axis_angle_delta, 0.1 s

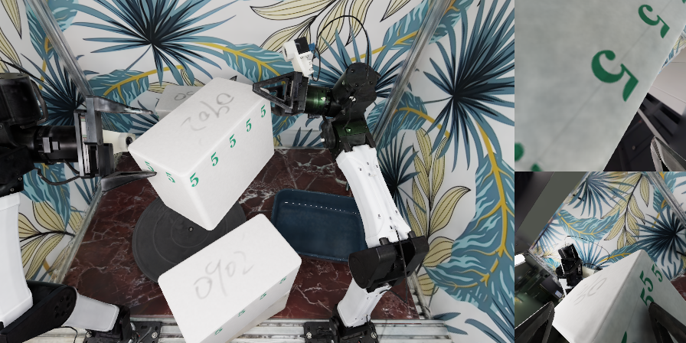R 347 -60 568, 2 99 13, 72 8 -69, 94. L 196 120 571, 15 -98 -12, 68 1 74, 94. Camera -109 -55 877, 63 -1 -78, 0 -100 2

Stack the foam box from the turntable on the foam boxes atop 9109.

right position: -6.7 0.4 2.0; rotation: -0.23 -0.47 0.85 5.9
left position: 0.2 -0.5 1.3; rotation: -0.21 -0.98 0.01 4.5
